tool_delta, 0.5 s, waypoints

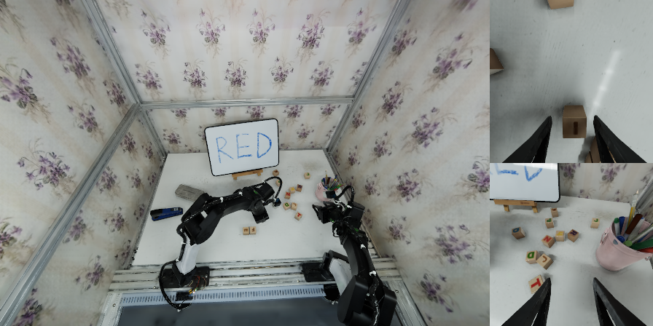R 360 794 419, -27 51 82, 95 1 30, 53. L 82 876 400, 25 97 8, 33 0 -94, 52. Camera 910, 0 76 66, 100 0 0

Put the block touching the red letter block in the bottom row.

R500500500499499500499 L494502505499498500501
